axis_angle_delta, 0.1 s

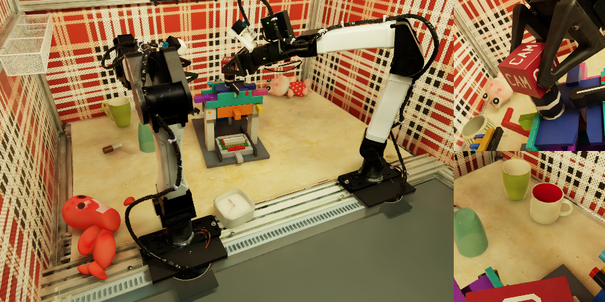R 355 18 300, 67 64 -39, 71 -70 6, 49. L 334 154 313, 16 -98 -9, -89 -10 -45, 50. Camera -517 394 640, 75 -32 -58, -39 -92 0

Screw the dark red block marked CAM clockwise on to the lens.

right position: 0.0 -0.4 -0.5; rotation: 0.24 0.22 -0.95 11.9; gripper: 0.5
left position: 0.0 0.0 0.0; gripper: 5.0
